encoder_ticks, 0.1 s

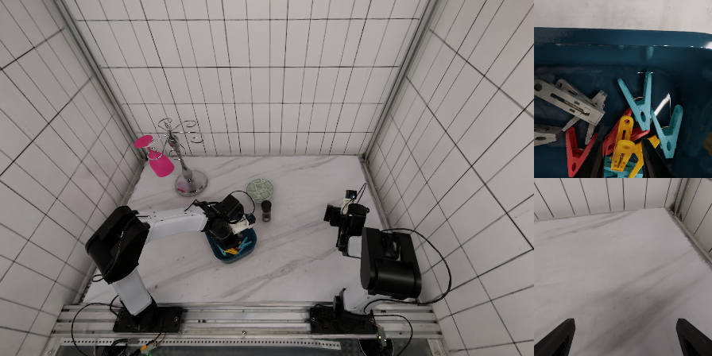R joints -10 89 22 41 -5 2, 376 -357 83, 89 -7 -44, -11 -99 -7, 93. L joints -42 101 61 -36 4 17, 255 60 39, 12 -20 -97, -86 -51 0, 32. Camera -145 -74 870, 65 1 -76, 1 -100 -1
1939,3059,2293,2510,1992,2070,93,1572,3202,2737,1634,2092,2240,32

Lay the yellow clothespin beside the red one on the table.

1939,3059,2293,2510,1992,2070,93,1573,3202,2713,1667,2090,2235,32
